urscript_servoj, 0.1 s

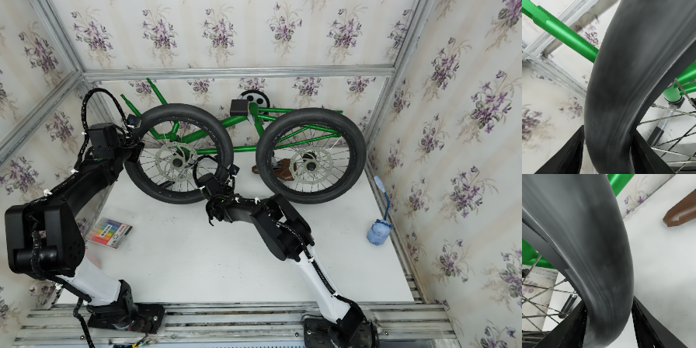R joints 48 139 98 9 30 60, 466 120 85, 87 23 -44, -9 -79 -61, 56. L joints 9 91 67 0 -2 29, 480 397 265, 90 20 -38, 0 -89 -46, 56. Camera -156 -99 840, 67 5 -74, 8 -100 0
servoj([0.8446, 2.4257, 1.7028, 0.1592, 0.5322, 1.0500]) # right
rq_move(105) # right
servoj([0.1655, 1.5890, 1.1780, 0.0065, -0.0263, 0.5095]) # left
rq_move(103) # left

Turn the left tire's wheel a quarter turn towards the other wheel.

servoj([0.8465, 2.4704, 1.7193, 0.3112, 0.5773, 1.0881]) # right
rq_move(214) # right
servoj([0.1404, 1.5854, 1.2391, 0.0326, -0.0370, 0.5911]) # left
rq_move(212) # left
